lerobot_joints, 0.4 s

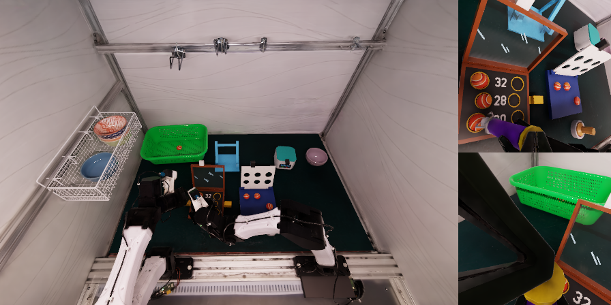R joints 77 119 72 26 40 12, 230 205 149, 79 55 -28, 58 -81 3, 20. L joints 0 43 37 -39 32 -23, 231 217 198, 61 -54 -59, -8 -78 63, 0. Camera -129 57 874, 65 0 -76, -1 -100 -1
{"right_j1.pos": 77.3, "right_j2.pos": 119.2, "right_j3.pos": 72.0, "right_j4.pos": 26.3, "right_j5.pos": 40.0, "right_j6.pos": 12.1, "right_grip.pos": 22, "left_j1.pos": 0.4, "left_j2.pos": 42.9, "left_j3.pos": 37.5, "left_j4.pos": -38.9, "left_j5.pos": 32.4, "left_j6.pos": -22.7, "left_grip.pos": 0}

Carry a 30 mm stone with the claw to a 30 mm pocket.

{"right_j1.pos": 77.3, "right_j2.pos": 119.0, "right_j3.pos": 71.8, "right_j4.pos": 29.0, "right_j5.pos": 39.1, "right_j6.pos": 12.3, "right_grip.pos": 0, "left_j1.pos": 0.0, "left_j2.pos": 42.7, "left_j3.pos": 37.4, "left_j4.pos": -38.1, "left_j5.pos": 32.6, "left_j6.pos": -22.7, "left_grip.pos": 0}
